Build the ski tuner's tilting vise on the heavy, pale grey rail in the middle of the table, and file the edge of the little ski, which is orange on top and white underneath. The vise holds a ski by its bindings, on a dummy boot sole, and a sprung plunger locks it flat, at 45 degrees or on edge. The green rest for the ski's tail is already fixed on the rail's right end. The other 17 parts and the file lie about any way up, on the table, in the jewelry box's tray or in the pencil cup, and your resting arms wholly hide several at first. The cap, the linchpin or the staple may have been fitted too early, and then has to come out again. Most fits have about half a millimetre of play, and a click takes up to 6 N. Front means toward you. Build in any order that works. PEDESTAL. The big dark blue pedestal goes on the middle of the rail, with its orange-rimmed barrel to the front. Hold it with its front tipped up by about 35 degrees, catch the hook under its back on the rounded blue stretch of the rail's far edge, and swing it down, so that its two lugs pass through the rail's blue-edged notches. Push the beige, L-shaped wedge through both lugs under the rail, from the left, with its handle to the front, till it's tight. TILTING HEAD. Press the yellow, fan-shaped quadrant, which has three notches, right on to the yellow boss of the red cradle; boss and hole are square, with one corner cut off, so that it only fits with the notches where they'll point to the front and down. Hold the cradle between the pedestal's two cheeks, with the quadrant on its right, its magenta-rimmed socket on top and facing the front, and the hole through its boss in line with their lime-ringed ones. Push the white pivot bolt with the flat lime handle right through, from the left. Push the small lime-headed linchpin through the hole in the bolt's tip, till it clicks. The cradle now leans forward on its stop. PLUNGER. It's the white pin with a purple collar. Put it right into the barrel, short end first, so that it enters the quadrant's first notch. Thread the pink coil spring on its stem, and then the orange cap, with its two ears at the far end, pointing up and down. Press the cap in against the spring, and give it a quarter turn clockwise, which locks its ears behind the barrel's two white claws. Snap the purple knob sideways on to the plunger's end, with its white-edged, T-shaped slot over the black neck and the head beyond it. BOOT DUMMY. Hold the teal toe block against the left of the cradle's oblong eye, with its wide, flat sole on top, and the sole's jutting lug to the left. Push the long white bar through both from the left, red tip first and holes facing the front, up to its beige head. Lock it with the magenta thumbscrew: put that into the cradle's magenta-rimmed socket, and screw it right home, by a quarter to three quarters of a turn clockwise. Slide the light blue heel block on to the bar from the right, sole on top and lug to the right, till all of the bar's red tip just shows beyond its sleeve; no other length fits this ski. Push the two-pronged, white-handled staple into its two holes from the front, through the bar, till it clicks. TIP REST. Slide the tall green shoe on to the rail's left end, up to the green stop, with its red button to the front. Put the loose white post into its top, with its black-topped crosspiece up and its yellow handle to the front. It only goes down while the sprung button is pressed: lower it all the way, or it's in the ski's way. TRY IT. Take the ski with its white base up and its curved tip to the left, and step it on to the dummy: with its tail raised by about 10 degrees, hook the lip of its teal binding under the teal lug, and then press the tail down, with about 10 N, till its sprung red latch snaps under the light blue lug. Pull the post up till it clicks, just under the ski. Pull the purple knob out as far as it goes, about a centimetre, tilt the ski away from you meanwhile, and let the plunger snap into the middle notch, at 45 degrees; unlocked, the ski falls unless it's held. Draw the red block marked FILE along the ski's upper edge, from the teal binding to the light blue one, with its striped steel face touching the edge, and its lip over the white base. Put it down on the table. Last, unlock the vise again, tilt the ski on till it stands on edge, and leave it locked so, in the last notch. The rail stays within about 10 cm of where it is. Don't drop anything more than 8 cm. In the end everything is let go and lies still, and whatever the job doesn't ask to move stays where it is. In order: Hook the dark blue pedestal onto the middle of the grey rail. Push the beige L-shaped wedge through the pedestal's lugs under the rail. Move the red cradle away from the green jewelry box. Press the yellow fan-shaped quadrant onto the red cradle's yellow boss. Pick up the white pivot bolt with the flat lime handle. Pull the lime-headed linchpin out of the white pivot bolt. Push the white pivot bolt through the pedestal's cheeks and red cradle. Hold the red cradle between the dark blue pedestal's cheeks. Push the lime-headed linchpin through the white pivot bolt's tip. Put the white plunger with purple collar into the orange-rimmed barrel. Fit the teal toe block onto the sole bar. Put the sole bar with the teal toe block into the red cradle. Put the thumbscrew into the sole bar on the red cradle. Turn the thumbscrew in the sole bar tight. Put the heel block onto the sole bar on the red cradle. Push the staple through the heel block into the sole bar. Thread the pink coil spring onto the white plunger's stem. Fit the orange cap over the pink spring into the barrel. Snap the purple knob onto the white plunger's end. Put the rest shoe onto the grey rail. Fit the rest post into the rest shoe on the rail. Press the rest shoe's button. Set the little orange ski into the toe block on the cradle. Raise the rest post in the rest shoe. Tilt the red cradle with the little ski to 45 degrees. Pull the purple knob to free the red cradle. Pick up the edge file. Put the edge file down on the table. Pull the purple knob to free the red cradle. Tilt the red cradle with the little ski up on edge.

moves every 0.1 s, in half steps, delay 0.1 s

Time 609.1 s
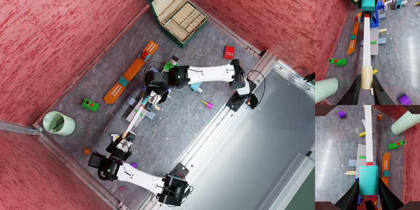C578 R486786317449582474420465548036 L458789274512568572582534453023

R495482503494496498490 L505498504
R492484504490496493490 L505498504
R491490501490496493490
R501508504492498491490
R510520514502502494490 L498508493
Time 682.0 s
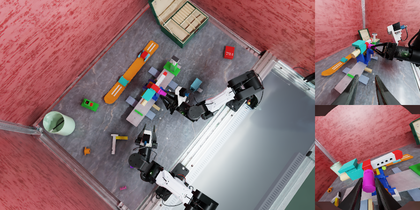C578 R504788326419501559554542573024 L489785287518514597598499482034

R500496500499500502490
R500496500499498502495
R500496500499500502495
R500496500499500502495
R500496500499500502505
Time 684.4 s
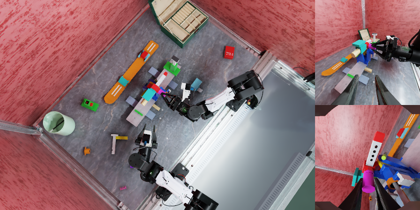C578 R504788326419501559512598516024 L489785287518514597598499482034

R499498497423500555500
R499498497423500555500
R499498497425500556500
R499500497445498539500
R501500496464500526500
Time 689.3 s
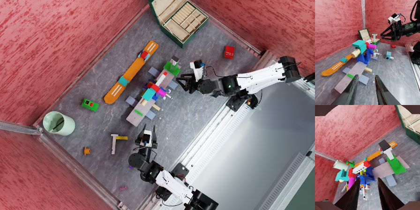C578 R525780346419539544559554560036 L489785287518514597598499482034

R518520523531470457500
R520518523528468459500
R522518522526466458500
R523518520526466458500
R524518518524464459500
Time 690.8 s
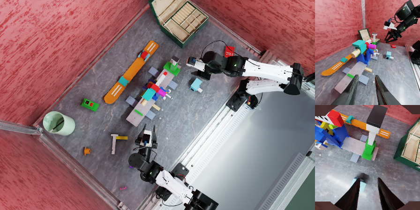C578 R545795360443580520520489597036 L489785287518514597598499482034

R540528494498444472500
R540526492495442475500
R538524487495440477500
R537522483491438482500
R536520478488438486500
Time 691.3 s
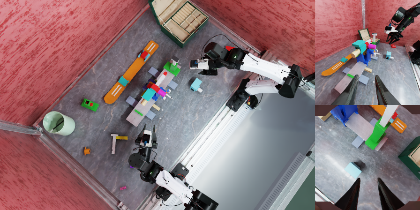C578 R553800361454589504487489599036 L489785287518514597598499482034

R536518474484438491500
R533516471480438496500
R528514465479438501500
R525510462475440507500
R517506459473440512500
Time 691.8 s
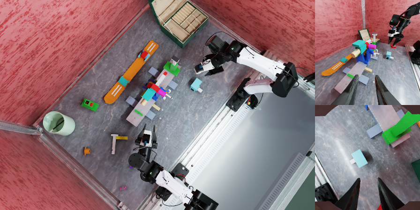C578 R560804358461590482454498589036 L489785287518514597598499482034

R511504459471444518500
R499506458471448526500
R491506457469452530500
R479512460472462529500
R476518463476472524500
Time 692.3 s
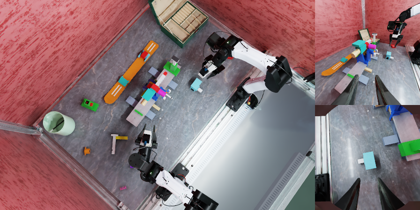C578 R560807354461582459429501570036 L489785287518514597598499482034

R476520469479482519500
R479518474482488515500
R480516477484492512500
R482516477484494510500
R484516478483496507500
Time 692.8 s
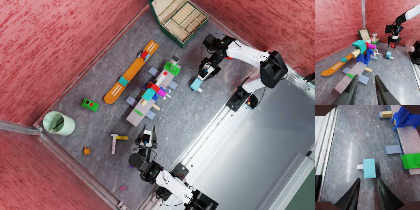C578 R556810352458577452423497564036 L489785287518514597598499482034

R486516479483496507500
R488516479484496505500
R492512480484496505500
R496508480485498501500
R500504481485500501500
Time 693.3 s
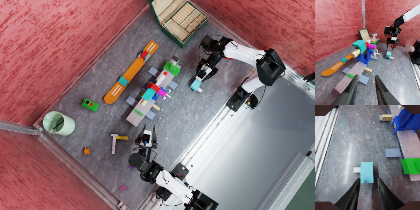C578 R553812352456575450422495562036 L489785287518514597598499482034

R504504480485500500500
R504504480486500498500
R506504481486500498500
R505504485488500498500
R504502487490500497500
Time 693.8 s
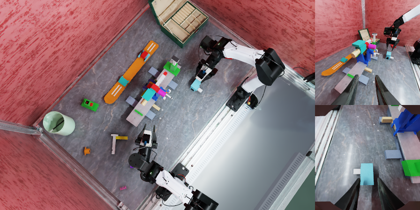C578 R553812350456573447421497562036 L489785287518514597598499482034

R504500493492500498500
R504500495
hold
hold
hold
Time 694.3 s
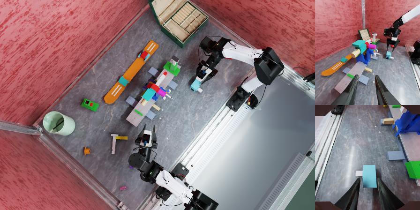C578 R553813349456571445421500562036 L489785287518514597598499482034

hold
hold
R492514493501500498525
R483526486501500498525
R479536481501500498514
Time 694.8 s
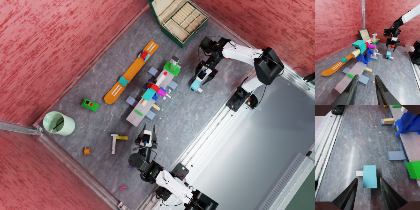C578 R553814347457571444421500561060 L489785287518514597598499482034

R478530489
R477524495504506501500
R477520499503506503500
R480520498503504503500
R482514503
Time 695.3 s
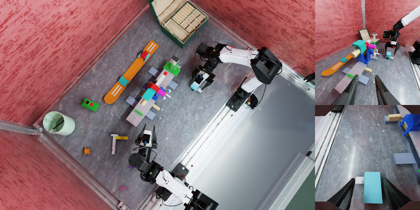C578 R551819344459571443421502561061 L489785287518514597598499482034

R483512501
R484512499
R485516495
R485516495
R486512498
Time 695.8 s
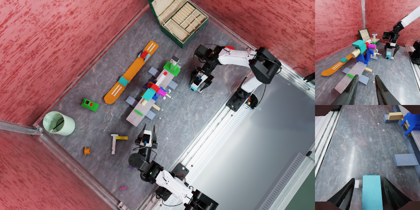C578 R550821343458571444421502561061 L489785287518514597598499482034

R487506502
R488504505
R491502503
R492502504
R492502504
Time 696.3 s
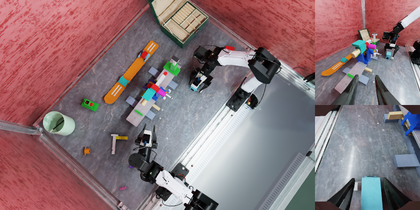C578 R549822342457571444421501561061 L489785287518514597598499482034

R495502503
R497502501
hold
hold
hold
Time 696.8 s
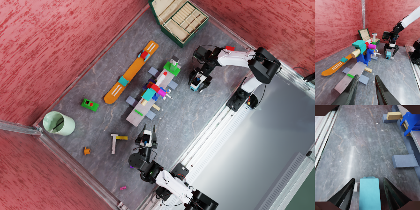C578 R548822343457571445421500562061 L489785287518514597598499482034

R502502501501500498460
R502502501501500498460
R502502501501500498460
R502502501501500498465
R502502501501500498465
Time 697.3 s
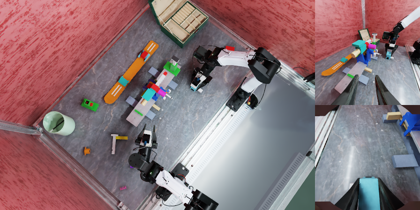C578 R548822343457571445421500562035 L489785287518514597598499482034

R502502501501500498465
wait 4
R500482500 L525488512501490498500
R500462500 L551478523504480495500
R500448500 L563474527504474493500
R488430505504508501490 L552476529508460488500
R479420506508514502490 L535484534508450482500
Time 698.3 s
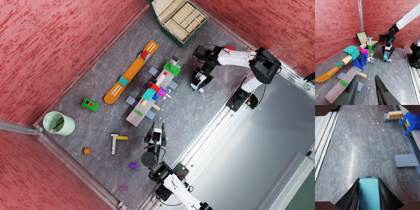C578 R549818343459573445422503562036 L503778291516508598599504484034

R479430506508514501490 L516498528503450478500
R476432509509520499490 L504502533505446478500
R474434510510524495490 L503500537506442481500
R471434512512526495490 L517500539509446484500
R466430514513528498490 L514498542513444485500
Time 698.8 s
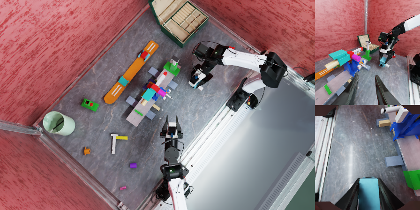C578 R545808343457578454428502570036 L519779299503508600600494498034

R465432516513532498490 L507492542517442487500
R467434517513532498490 L509482543521446486500
R465430516513532498490 L517470543528450486500
R465428518515532500490 L521458547532454485500
R465428518515532500490 L526454548535458484500
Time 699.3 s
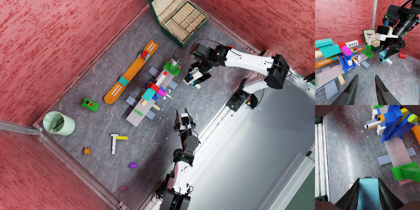C578 R540799344457584467440501580036 L529788309481510598598494520034

R475444517511526504490 L529468547531462483500
R482458515508518507490 L533480548528466484500
R489470513506510508490 L535490547525468483500
R489470509505506510490 L538498546522470484500
R487468506505502512490 L540504545519472485500
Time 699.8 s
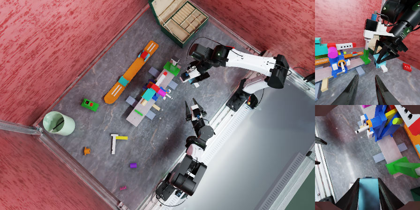C578 R539796346458587475449500586036 L539790321465502594593487535034

R484468505504502514490 L537510541514476488500
R484468505504500514490 L523508526511482491500
R486476504503500511490 L519508521509484492500
R489486503501500509490 L517510518509486492500
R493496502 L523514520506488494500
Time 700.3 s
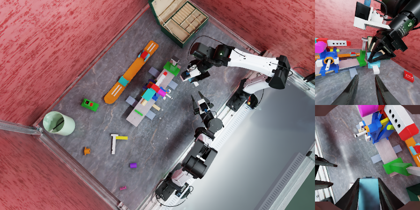C578 R537792346453585477450496586036 L546792329456497590588480543034

L520518515504490495500
L515514511501490496500
L514512509501492496500
R503502499 L514514509501492498500
R503502499 L514518509500494500500
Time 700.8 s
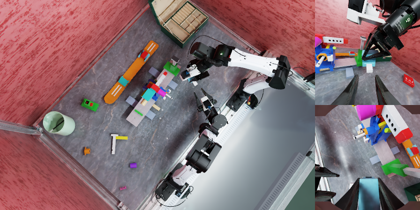C578 R536792347452585477450495586036 L549794332452496587586477546034

R503504497 L514520509
R503504497 L513518506500496500500
R503504497 L510512503
R503504497 L508508501
R503506499 L506508500
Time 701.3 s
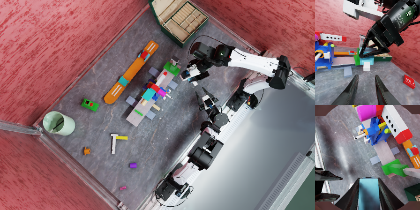C578 R537791346452584477450495586035 L550796333450496587585477548034

R503504499 L506508500
L506508500
L504510499
L504508499
L503504499
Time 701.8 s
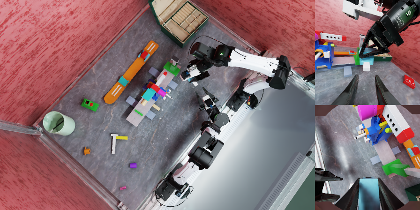C578 R537792346452584476450495586035 L551796334450496586585477548034

hold
hold
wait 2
L489502515504498501500
L481504525506498502500
L477504532508498502500
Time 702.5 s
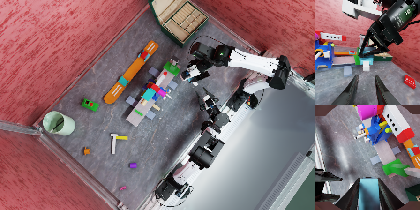C578 R537792346452584476450495586036 L551797335449495586584477549034

L476500528505498504500
L481492525506500502500
L488490524
L489492522
L489498522
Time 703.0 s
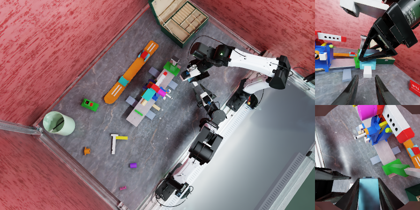C578 R537792346452584476450495586036 L547797339447493584583476550034

L489500522
L490502524
L491502520
L495506515497504503500
L496508511497504503500
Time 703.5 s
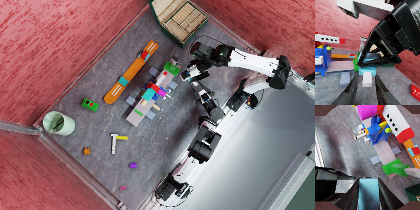C578 R537792346452584476450495586036 L545795341446491584583475550034

L499508508497504503500
L498508508497504503500
L498506508
L498506508
L498506506
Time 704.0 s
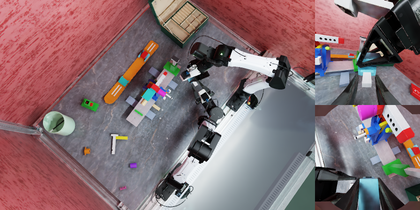C578 R537792346452584476450495586036 L545796342447491585583475549034

L499506504
L501504503
hold
hold
hold
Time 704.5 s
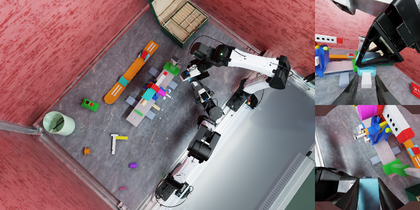C578 R537792346452584476450495586036 L545796343448492585584477549034

L498500499501500498466
L498500499501500498466
L498500499501500498483
L498500499501500498483
L498500499500500500483
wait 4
R498500506502500501490 L507500492
R496498511504502501490 L514502482
R494496513 L519502475
R491496516507502504490 L518502470
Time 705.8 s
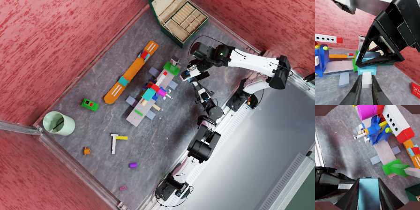C578 R537792346453585476450496586036 L546797342449492586585477548017

R488492519509502505490 L519502466
R482490524512502508490 L517502466
R479490525511502510490 L514500469
R479488525511502510490 L514500471
R479488525511502510490 L512500470
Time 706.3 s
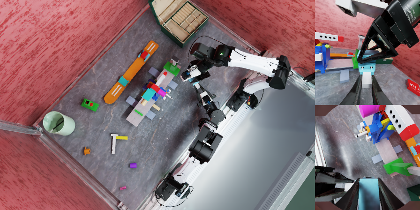C578 R538792346454585476450497586036 L548797339450492586585476547017

R479488525511502510490 L514500469
R479488525511502510490 L511500474
R483490520510502507490 L506494483
R487492515509502505490 L502490488
R491494510505500504490 L502490488
